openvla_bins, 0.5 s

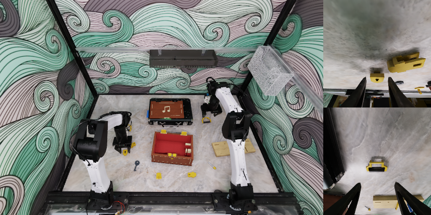R 309 52 1007, 0 66 75, 99 -8 7, 73. L -214 256 899, 3 85 52, 100 -7 5, 46. Camera 871, 0 -65 -76

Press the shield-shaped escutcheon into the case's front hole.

128 128 128 128 128 128 203 128 128 128 128 128 128 1
